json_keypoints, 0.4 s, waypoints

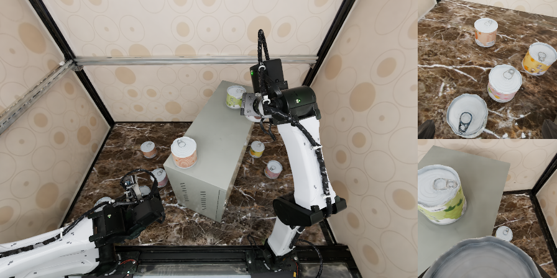R 400 -236 432, 78 -14 -61, -16 -99 3, 75. L 215 193 165, 84 17 -51, 23 -97 6, 97. Camera -57 -59 799, 64 -1 -77, -2 -100 0
{"right": {"points": [307.2, -219.2, 505.4, 407.9, -189.5, 430.5, 392.8, -282.9, 433.0]}, "left": {"points": [113.3, 171.9, 225.8, 228.3, 136.1, 168.4, 201.1, 249.2, 161.5]}}

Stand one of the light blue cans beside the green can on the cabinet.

{"right": {"points": [315.4, -172.9, 499.6, 414.8, -139.9, 429.1, 410.5, -218.2, 430.1]}, "left": {"points": [118.3, 176.0, 199.6, 238.5, 156.7, 144.5, 199.2, 267.5, 145.4]}}
